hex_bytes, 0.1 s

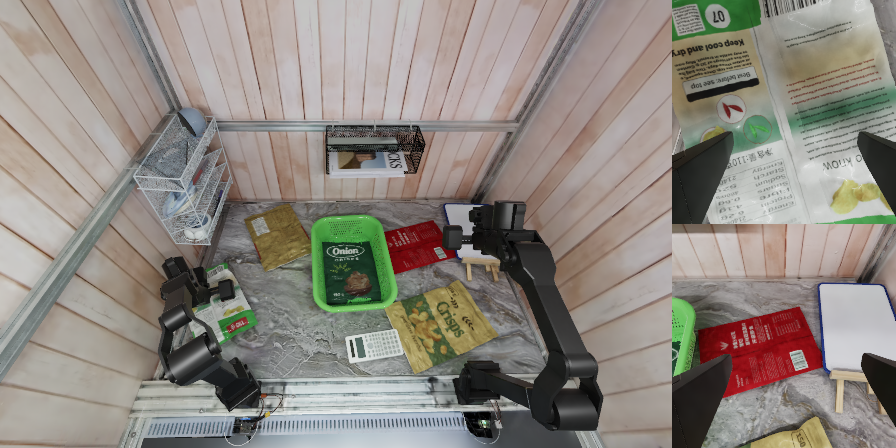R 372 606 471, 1 65 76, 100 -1 0, 86. L -409 848 378, -10 94 33, 96 0 29, 85. Camera 896, 0 77 64, 100 0 0

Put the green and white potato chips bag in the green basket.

8008008008008008000007FA804810800800800002
